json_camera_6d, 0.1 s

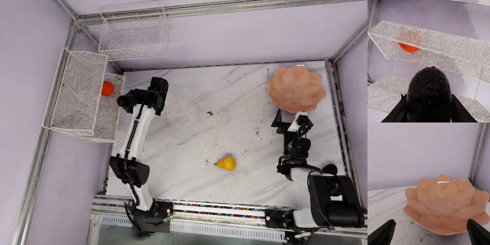R 457 -39 835, 17 -92 35, 98 13 -15, 93. L -244 -87 841, -81 -9 58, -14 99 -5, 47. Camera 977, -16 -28 -95
{"right": {"position": [0.457, -0.039, 0.835], "rotation": [-0.091, -0.366, -0.926, 0.981, 0.128, -0.147], "gripper": 0.093}, "left": {"position": [-0.244, -0.087, 0.841], "rotation": [0.568, 0.121, 0.814, -0.140, 0.989, -0.050], "gripper": 0.047}}

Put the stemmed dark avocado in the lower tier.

{"right": {"position": [0.457, -0.039, 0.835], "rotation": [-0.091, -0.366, -0.926, 0.981, 0.128, -0.147], "gripper": 0.093}, "left": {"position": [-0.267, -0.095, 0.847], "rotation": [0.574, 0.156, 0.804, -0.138, 0.986, -0.093], "gripper": 0.002}}
